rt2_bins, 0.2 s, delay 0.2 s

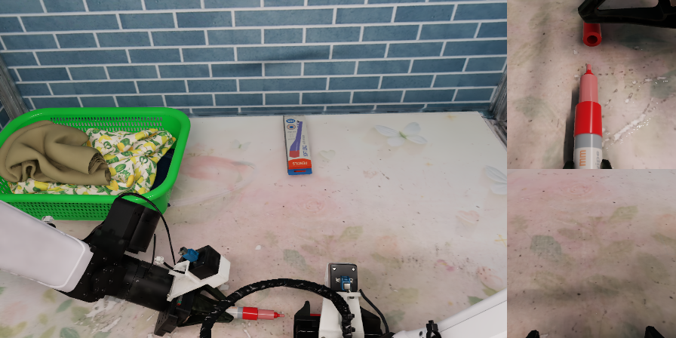R 212 -129 43, 89 -12 -45, -13 -99 1, 62. L 237 21 17, -12 -86 -50, -99 14 1, 16. Camera -65 -24 571, 74 -2 -67, -6 -100 -4

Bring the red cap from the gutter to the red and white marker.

0 137 135 130 128 127 139 117 128 128 128 128 128 128 255
